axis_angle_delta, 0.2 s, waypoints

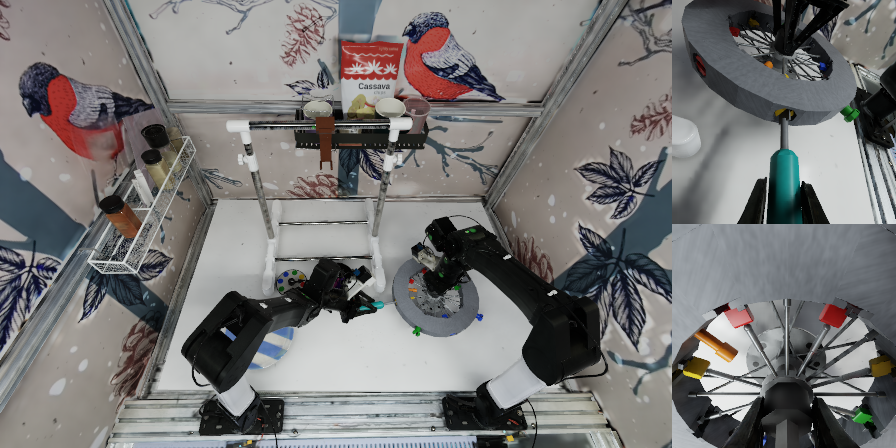R 288 -213 133, 3 0 -100, 57 -82 2, 32. L 248 -29 109, 1 -91 -42, -92 -17 36, 21. Camera -93 87 894, 63 -2 -77, -1 -100 1

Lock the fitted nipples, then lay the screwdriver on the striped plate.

right position: -0.2 0.2 -0.2; rotation: 0.49 0.72 0.49 1.1; gripper: 0.0
left position: -0.2 0.3 -0.1; rotation: 0.22 -0.97 0.10 15.0; gripper: 0.0
